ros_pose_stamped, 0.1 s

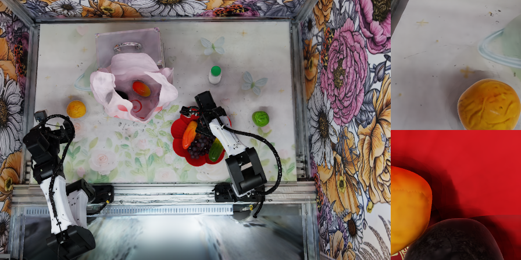R 286 -174 44, 11 9 -99, 92 -39 7, 71. L 271 394 165, 80 15 -59, 18 -98 0, 94. Camera 36 -125 1410, 16 0 -99, -1 -100 0
right_pose: {position: {x: 0.2861, y: -0.1743, z: 0.0438}, orientation: {x: -0.829, y: -0.554, z: -0.071, w: 0.007}}
right_gripper: {position: 0.0708}
left_pose: {position: {x: 0.2706, y: 0.3936, z: 0.1645}, orientation: {x: -0.887, y: -0.082, z: -0.453, w: 0.043}}
left_gripper: {position: 0.0937}

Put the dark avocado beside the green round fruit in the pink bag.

right_pose: {position: {x: 0.2852, y: -0.1732, z: 0.0414}, orientation: {x: -0.829, y: -0.555, z: -0.068, w: 0.010}}
right_gripper: {position: 0.0721}
left_pose: {position: {x: 0.2705, y: 0.3934, z: 0.1644}, orientation: {x: -0.887, y: -0.082, z: -0.452, w: 0.043}}
left_gripper: {position: 0.0938}
